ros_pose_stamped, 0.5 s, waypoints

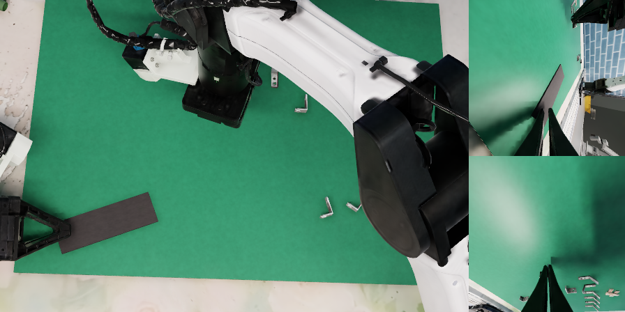R 344 -60 31, -4 -3 -100, 93 -36 -3, 1. L 198 132 19, 8 -85 -52, -19 -53 83, 6. Camera 1 -3 854, 32 -8 -94, -4 -100 7
right_pose: {position: {x: 0.3437, y: -0.0600, z: 0.0315}, orientation: {x: -0.823, y: -0.567, z: 0.023, w: 0.000}}
right_gripper: {position: 0.0007}
left_pose: {position: {x: 0.1978, y: 0.1319, z: 0.0186}, orientation: {x: 0.870, y: -0.063, z: 0.084, w: 0.483}}
left_gripper: {position: 0.0062}

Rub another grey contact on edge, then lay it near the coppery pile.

right_pose: {position: {x: 0.2603, y: 0.0143, z: 0.0563}, orientation: {x: -0.966, y: -0.258, z: 0.020, w: 0.024}}
right_gripper: {position: 0.0000}
left_pose: {position: {x: 0.1847, y: 0.1424, z: -0.0025}, orientation: {x: 0.894, y: -0.037, z: 0.055, w: 0.443}}
left_gripper: {position: 0.0072}
